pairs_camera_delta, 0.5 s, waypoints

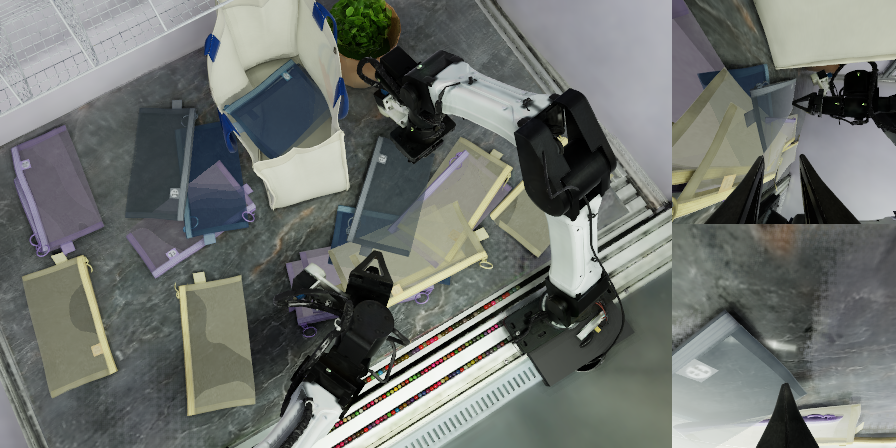R 156 -136 1063, 6 32 95, 77 -61 16, 0. L 63 69 924, 24 -69 69, 14 -68 -72, 36. Camera 1010, 0 -26 -97

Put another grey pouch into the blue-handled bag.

R: position x=+7 y=+12 z=+6 rotation rx=-2.5 ry=+2.0 rz=-0.5 | L: position x=+10 y=-20 z=+18 rotation rx=+1.3 ry=+1.1 rz=+1.1 grip=+1
